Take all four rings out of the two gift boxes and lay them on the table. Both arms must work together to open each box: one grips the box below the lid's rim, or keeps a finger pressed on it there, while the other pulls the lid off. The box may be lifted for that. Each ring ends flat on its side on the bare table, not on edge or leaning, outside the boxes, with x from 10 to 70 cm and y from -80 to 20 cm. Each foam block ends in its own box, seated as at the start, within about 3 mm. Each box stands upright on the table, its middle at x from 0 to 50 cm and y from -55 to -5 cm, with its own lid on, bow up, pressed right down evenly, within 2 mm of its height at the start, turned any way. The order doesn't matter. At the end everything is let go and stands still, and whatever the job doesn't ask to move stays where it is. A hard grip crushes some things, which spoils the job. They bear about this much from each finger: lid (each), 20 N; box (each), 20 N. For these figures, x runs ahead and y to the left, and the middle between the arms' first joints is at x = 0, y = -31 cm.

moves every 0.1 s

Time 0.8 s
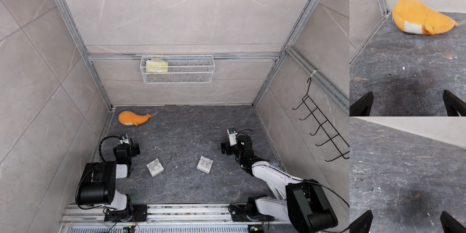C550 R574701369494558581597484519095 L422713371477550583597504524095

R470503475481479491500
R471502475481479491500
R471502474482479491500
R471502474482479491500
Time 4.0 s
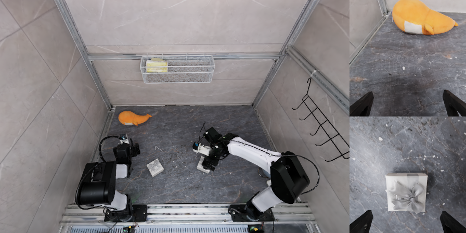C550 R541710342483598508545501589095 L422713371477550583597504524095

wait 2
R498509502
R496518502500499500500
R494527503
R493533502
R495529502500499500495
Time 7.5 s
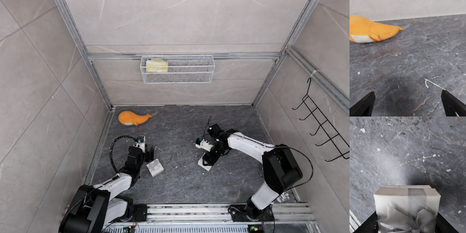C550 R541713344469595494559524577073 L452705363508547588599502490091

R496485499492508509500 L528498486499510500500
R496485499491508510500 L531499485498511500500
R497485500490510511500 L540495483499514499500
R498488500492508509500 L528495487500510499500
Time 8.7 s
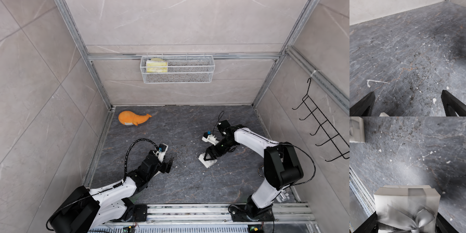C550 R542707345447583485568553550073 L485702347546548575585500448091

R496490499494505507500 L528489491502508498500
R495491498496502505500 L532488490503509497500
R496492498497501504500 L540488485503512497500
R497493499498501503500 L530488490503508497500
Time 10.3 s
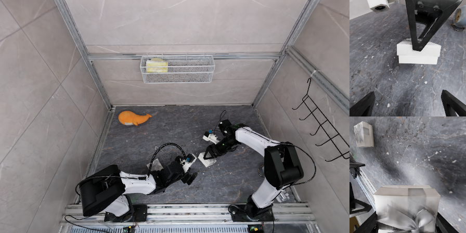C550 R541704344442579483567559545073 L520703333571546553560499420091

L520490508504503496500
L518490507504502496500
L516490507504502496500
L515491507503501497500
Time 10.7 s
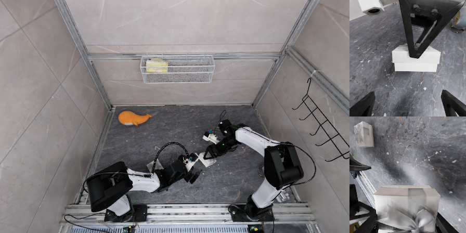C550 R541704344442579483567559545073 L524703334572545553559499420091

L514491507503501497500
L515491506503501497500
L511492505503501497500
L509493504503501498500
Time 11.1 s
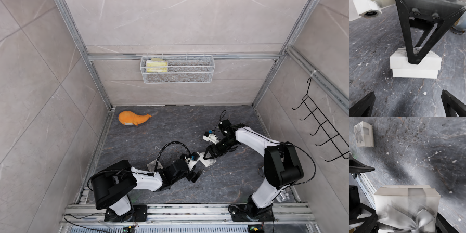C550 R541704344442579483567559545073 L526703335572545553559499419091

L507492503503501498500
L507491503503501498500
L506491502502501497500
L506492502502501498500
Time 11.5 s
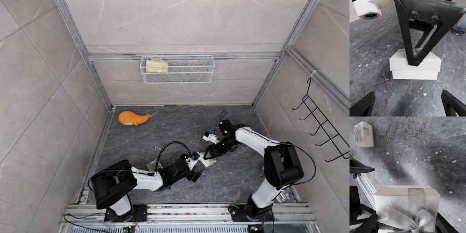C550 R541704344442579483567559545073 L527703336573544553559499419091

L505493502502501498500
L504495501
L502498500
hold
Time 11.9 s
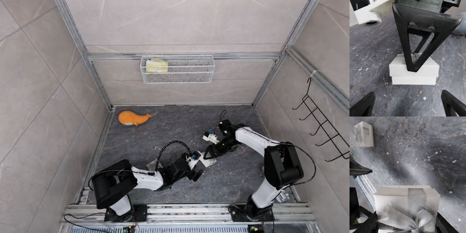C550 R541704344442579483567559545073 L528701336574542553559500419091

hold
hold
L507506502
L512510504500501500500
L515513505500502499500
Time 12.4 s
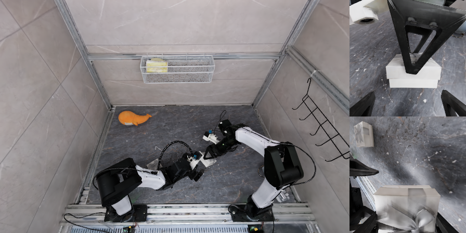C550 R541704344442579483567559545073 L530703337573543553558500419091

L514510504
L512504504
L511500504500501497500
L509500503
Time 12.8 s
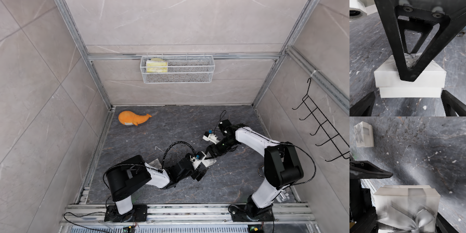C550 R541704344442579483567559545073 L534707338575542551557499418091

L508502502500501499500
L505503501
L504504502500501500495
L505504502500501499495
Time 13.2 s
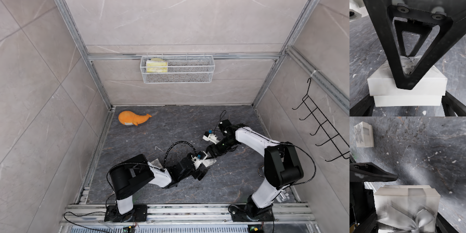C550 R541704345442579483567559545073 L536707339575542551556499417087

L504504502500500500495
L502502502
hold
hold
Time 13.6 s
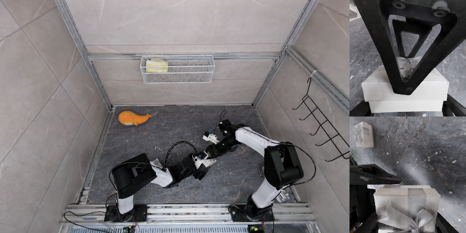C550 R541704345442579483567559545073 L537708339576542550556499417084

hold
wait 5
L499501500500500500495
L499501500500500500495
L499501499500500500495
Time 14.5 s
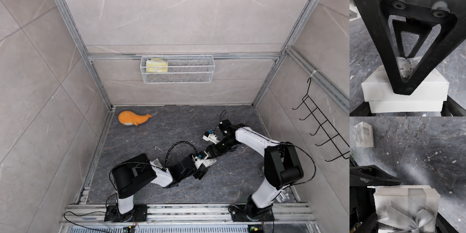C550 R541704345442579483567559545073 L537708339576542550556499417079

L499501499500500500495
L499501499500500500495
L499501500500500500495
L499501500500500500495
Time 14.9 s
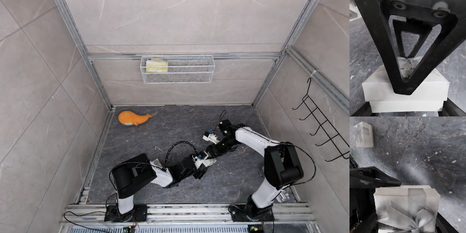C550 R541704345442579483567559545073 L537708339576542550556499417073

L499501499500500500495
L500501499500500500495
L500501499499501500495
L500501499499501500495
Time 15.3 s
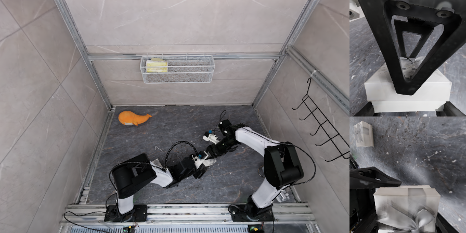C550 R541704344442579483567559545073 L537708339575542551556499417069

hold
L501501498499501500508
R503495502 L500501498
R506491504
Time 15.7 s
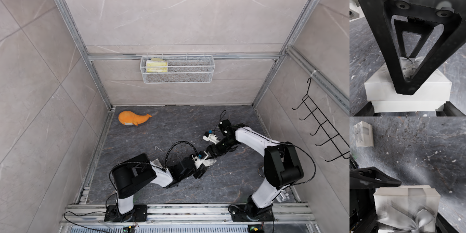C550 R541704344442580482567559545073 L537708339575541551556499417068

R510483508
R514477510 L500502498
R518473511 L500503498
R520473510501499500500 L499503498
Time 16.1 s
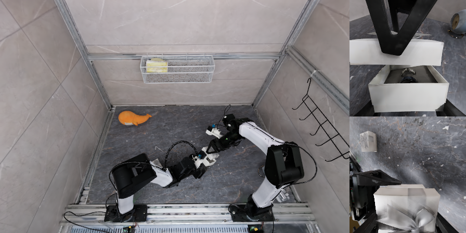C550 R545696351441580487567558546073 L537708339576542550555498417068

R528487494502498493500 L499502500
R535502480503498486500
R541513471506498481500 L499499502
R544515468510498479500 L500499502
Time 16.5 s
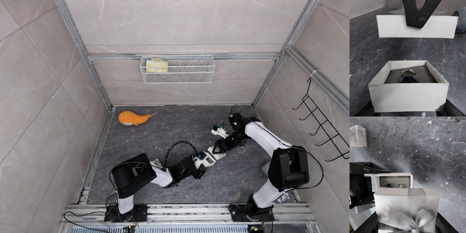C550 R553696349448585490572550548073 L537709339576543549555498417068

R544519472513498478500 L500498502
R543523478515498478500 L500498502
R531518487511499483500 L500498501
R528523491511499484500 L500498501
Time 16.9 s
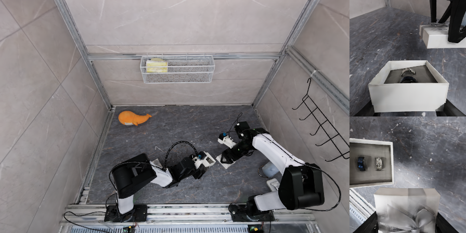C550 R565702340467594500579528554073 L537709339576543549555498417068

R526529492512499484500 L500498501
R524530490510499485500 L500498501
R519530492510499487500
R514528499511499489500
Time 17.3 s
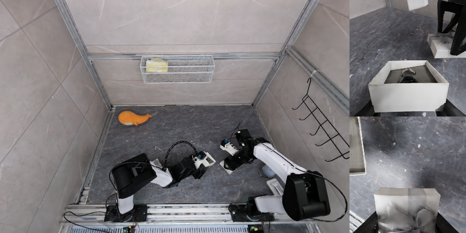C550 R571711336479598507582514555073 L537709339576543550556498417068

R510529498510499490500
R508525499509499491500 L501498500
R507518502508500493500
R505515503507501495500
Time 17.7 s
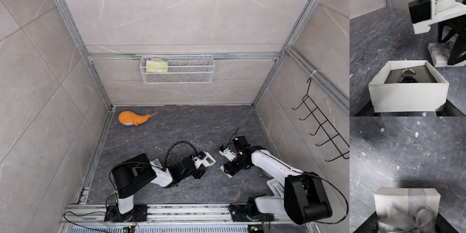C550 R573719335486598512581504558073 L537709339576543550556498417068

R504512503505501497500
R502512501503501498500
R502511500
R502511498
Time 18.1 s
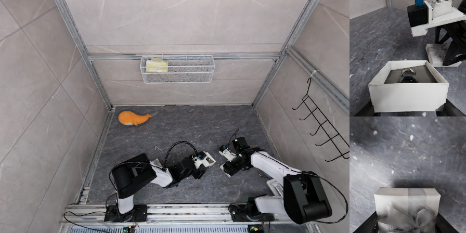C550 R574721337487598516582501558073 L537709339576543550556498417068

R502513496
R502513495
R502512495
R502509495
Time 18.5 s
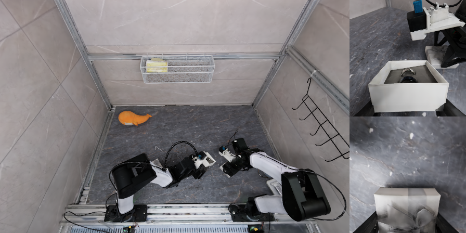C550 R574724337487598516582501558073 L537709339576543550556498417068

R502507495500501499515
R502506494499501499515
R502506493499501498510
R502504495
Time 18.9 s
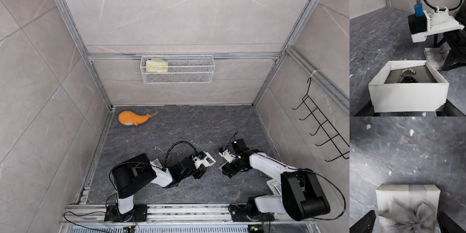C550 R574725336488598516582501557087 L537709339576543550556498417068

R501502497
hold
hold
hold
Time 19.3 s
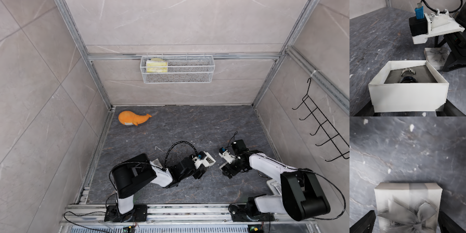C550 R574725335489598515582500557087 L537709339576543550556498417068

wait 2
R499478501499500502500
R498458502498500504500
R494440507494500510500
R490434508490500515500
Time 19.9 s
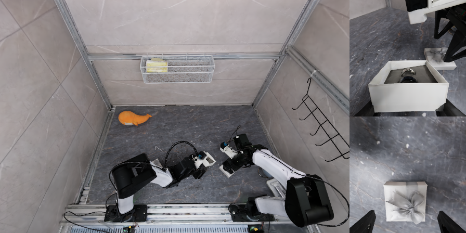C550 R574712340486597518583502556087 L537708339576542550556498417068

R483446502484499519477
R476459496479498521477
R466476494477498523464
R460484497478498524476
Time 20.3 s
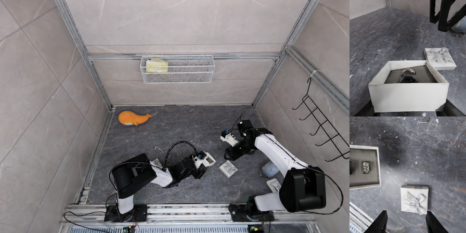C550 R568700344469595506581523554049 L537708339576542550556498417068

R456491501480499523464
R457494504483501522476
R460495505486501519487
R467497502489502516500
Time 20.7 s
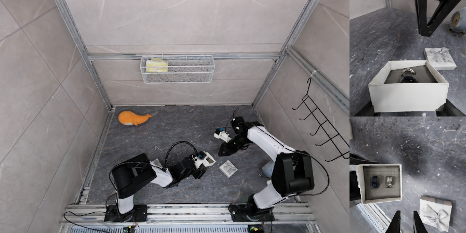C550 R557700346454588492575544549019 L537708339576542550556498417068

R473499502491501513500
R477501501493501511500
R480502503495501509500
R482501503496501508500
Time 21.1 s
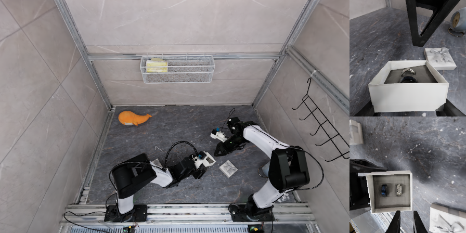C550 R552701346448585488573551546019 L537708339576542550556498417068

R484502503497501507500
R486503502496501507500
R486504501496501506500
R487505499495500506500
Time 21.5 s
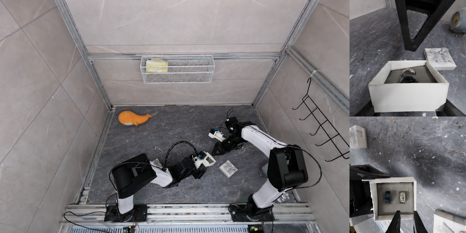C550 R548702347445583488571554545019 L537708339576542550556498417068

R490504498495500505500
R493504498495500505500
R495503498496500504500
R495502497496500504500
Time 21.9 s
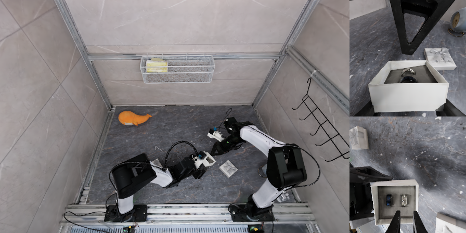C550 R547702348444582488570555545019 L537708339576542550556498417069

R496502497496500504500
R496502497496500504500
R497502497496500503500
R498501498497500502500
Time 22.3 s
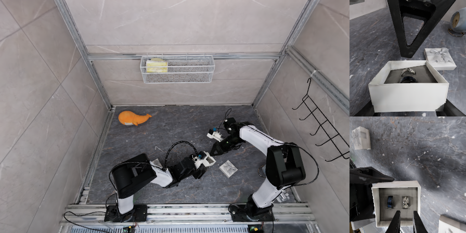C550 R546703347442580486569558544019 L537708339576542550556498417069

hold
hold
hold
hold
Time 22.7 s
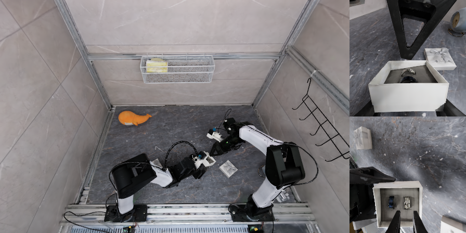C550 R546703347441579485568559543019 L537708339576542550556498417069

hold
hold
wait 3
R497504499501498499500
R494508498501497499500
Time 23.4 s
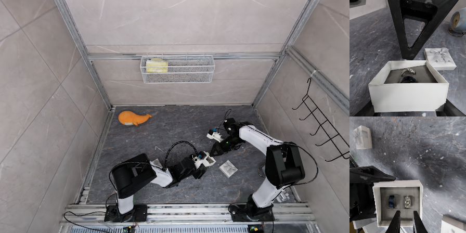C550 R546703346441579484568559543019 L537708339576542550556498417069

R493510497501497499500
R493511497501497499500
R495511497
R495511498
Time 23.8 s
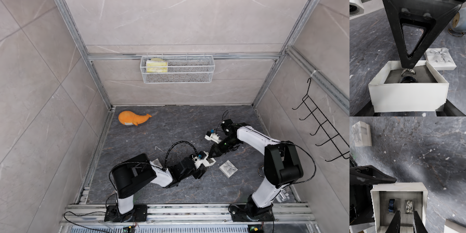C550 R544705345442579482567559544019 L537708339576542550556498417069

R495511498
R496511498
R497511499
R498509500
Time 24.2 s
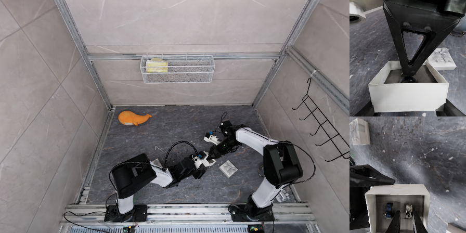C550 R543707344442579482567559545019 L537708339576542550556498417069

R499506501
R499505501
R499504501
R499504500
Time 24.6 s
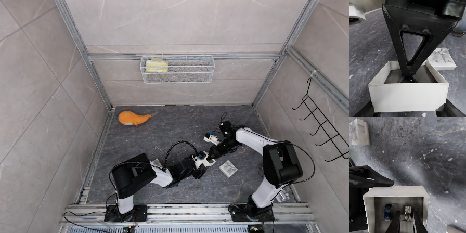C550 R543708345442579482567559545019 L537708339576542550556498417069

R499504500
R500504500
R500503500
R501502501
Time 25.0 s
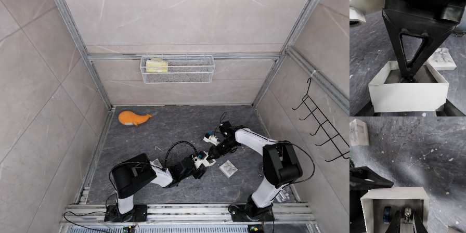C550 R542708344442579483567559545019 L537708339576542550556498417069

hold
hold
hold
hold
R501500499500499500495
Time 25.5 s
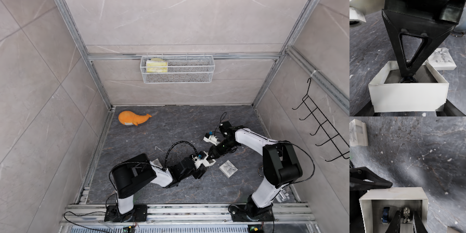C550 R542709345442580483568558545018 L537708339576542550556498417069

R500500499500499500495
R500500499500499500494
R500500499500499500495
R500500499500499500495
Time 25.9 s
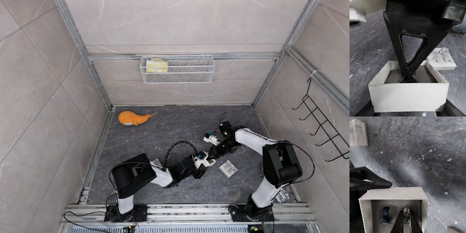C550 R543709345442580483568558545011 L537708339576543550556498417069

R500500499500499500495
R500500499500500500495
R500500499500500500495
R500500499500500500495
R500500499500500500507
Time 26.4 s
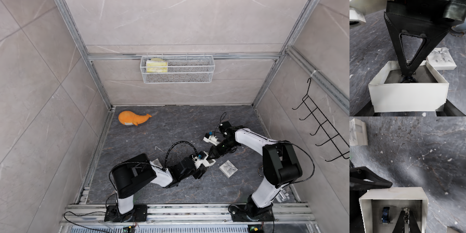C550 R542709345442580483567558545007 L537709339576543550556498417069

R503495501
R506490503
R515476514
R524462525
